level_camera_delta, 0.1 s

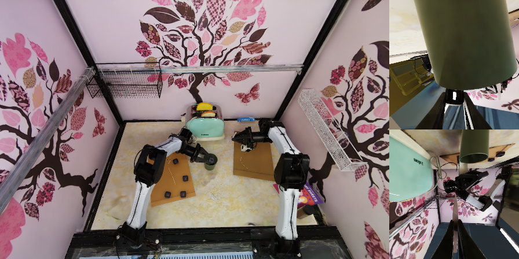R 211 695 533, -98 17 6, -6 -2 -100, 9. L 74 778 456, 92 17 -36, 39 -27 88, 30. Camera 907, 0 76 65, 100 0 0

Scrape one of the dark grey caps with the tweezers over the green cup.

R500500500500500500491 L500508493490501500489
